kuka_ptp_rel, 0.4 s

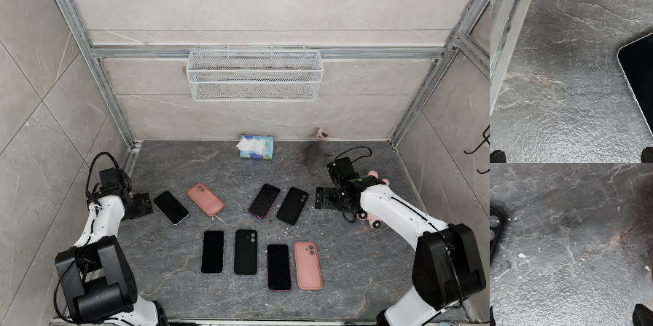R joints 17 96 69 -41 10 22, 377 -221 101, 40 -6 -91, -13 -99 1, 91. L joints 21 89 62 -38 0 0, 338 441 99, 38 15 -91, 37 -93 0, 90. Camera -108 68 899, 63 1 -77, 1 -100 0

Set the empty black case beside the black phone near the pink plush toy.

END
